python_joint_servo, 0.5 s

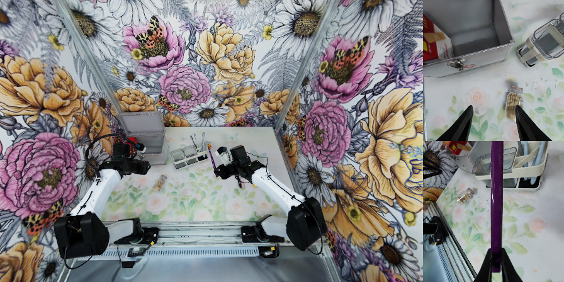R joints 27 72 52 -30 -28 6, 260 -86 178, 30 66 -69, 58 -70 -42, 13. L joints 6 69 53 -42 10 16, 305 305 164, 54 -13 -83, -22 -98 1, 59. Camera -149 -51 902, 65 -1 -76, -1 -100 0
right.servo_j([0.470, 1.265, 0.899, -0.518, -0.483, 0.104])
right.gripper.move(0.013)
left.servo_j([0.107, 1.198, 0.919, -0.728, 0.175, 0.274])
left.gripper.move(0.059)

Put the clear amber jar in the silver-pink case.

right.servo_j([0.654, 1.377, 0.939, -0.022, -0.383, 0.365])
right.gripper.move(0.000)
left.servo_j([-0.153, 1.190, 0.777, -0.672, 0.071, 0.139])
left.gripper.move(0.060)
